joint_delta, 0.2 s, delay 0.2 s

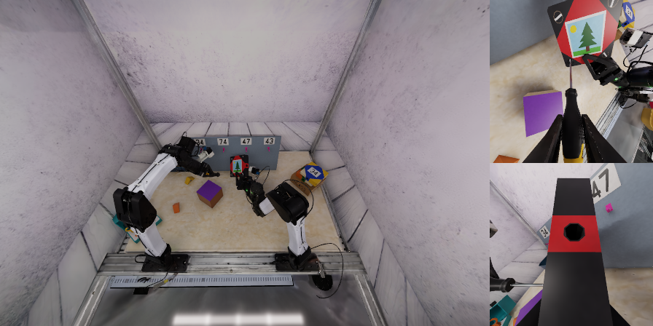R joints 35 115 40 75 4 36, 415 -34 160, 86 51 3, 43 -69 -58, 30. L joints -15 103 100 -68 33 11, 363 113 232, 13 -60 -79, -56 -70 44, 25. Camera -142 -67 893, 66 0 -75, 0 -100 0

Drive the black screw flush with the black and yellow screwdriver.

R497503501515492502470 L481486492523457580475
